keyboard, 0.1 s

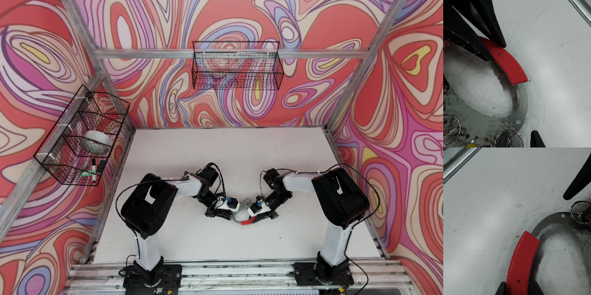R 129 857 315, -66 63 -39, -51 1 86, 18. L 27 846 327, 68 66 -31, -38 -4 -92, 19. Camera 880, 0 77 63, 100 0 0

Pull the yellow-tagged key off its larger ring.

R> d5 r1 s2 x18 L> a5 r3 w2
